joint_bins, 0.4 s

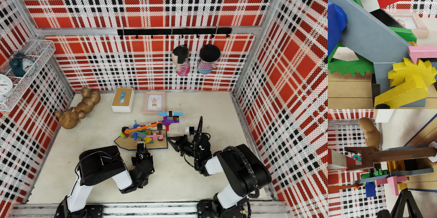R joints 21 90 16 59 -35 81, 301 -92 122, 55 81 -20, -12 -17 -98, 0. L joints -64 122 33 68 -65 -20, 297 43 51, 98 4 -17, 4 -100 0, 13. Camera -133 -64 879, 64 0 -77, -1 -100 -1

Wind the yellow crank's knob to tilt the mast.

128 128 128 128 128 128 0 129 118 125 122 128 128 29
